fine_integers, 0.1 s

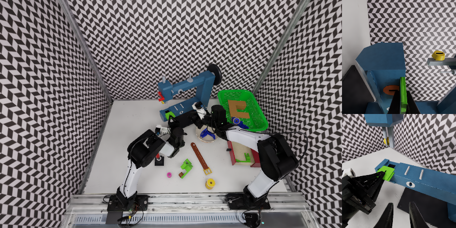R 419 -39 195, 59 74 -33, 78 -63 0, 25. L 441 81 152, 97 25 1, -1 -1 100, 6. Camera -120 72 884, 63 1 -78, -1 -100 -2
41888,-3892,19546,-20018,-9584,-14185,2548,44050,8063,15226,10773,13854,14055,578

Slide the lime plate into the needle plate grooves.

41888,-3893,19547,-20025,-9576,-14211,2427,44363,8264,15121,10755,13861,14061,0
